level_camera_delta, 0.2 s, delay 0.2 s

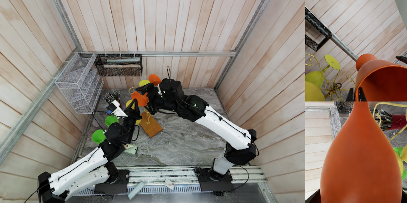R -52 442 385, -78 36 52, 30 93 -20, 91. L -88 473 385, 17 -23 96, 60 -74 -29, 5. Camera 882, 0 78 63, 100 0 0

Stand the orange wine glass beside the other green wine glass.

R517493489499500500501 L502498498500502500495
